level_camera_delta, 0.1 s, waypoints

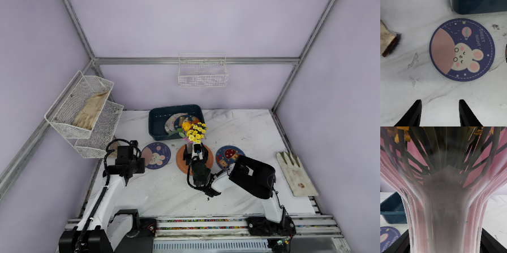R 21 728 471, -12 -1 99, 99 3 12, 75. L -253 762 389, 0 83 56, 100 0 1, 43. Camera 877, 0 77 64, 100 0 0

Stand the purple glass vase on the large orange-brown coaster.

R504533500495501493494 L500500500500501500499
